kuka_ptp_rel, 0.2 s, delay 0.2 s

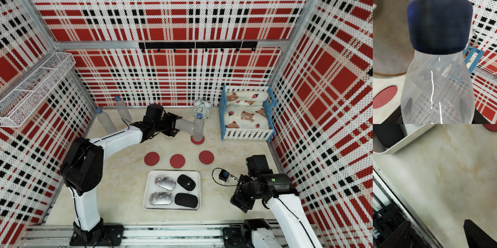R joints 5 49 42 -73 -12 -53, 137 -258 123, 16 22 -96, 85 -53 2, 65. L joints -28 115 84 -1 20 -98, 477 -13 161, 54 -67 -52, 57 -16 80, 57. Camera -49 -60 796, 64 1 -77, 1 -100 0

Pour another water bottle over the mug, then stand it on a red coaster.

L: PTP_REL {A1 0.07, A2 0.16, A3 0.07, A4 0.05, A5 0.30, A6 -0.14}
L: GRIP(17.6)
